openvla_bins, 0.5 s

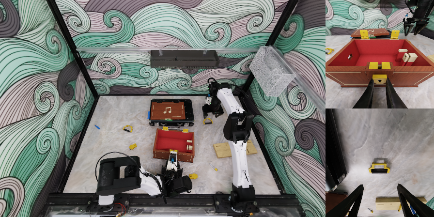R 309 52 1007, 0 66 75, 99 -8 7, 73. L 54 264 825, 13 -55 83, 99 9 -9, 25. Camera 871, 0 -65 -76

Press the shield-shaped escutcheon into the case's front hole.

128 128 128 128 128 128 203 128 127 128 121 126 130 116
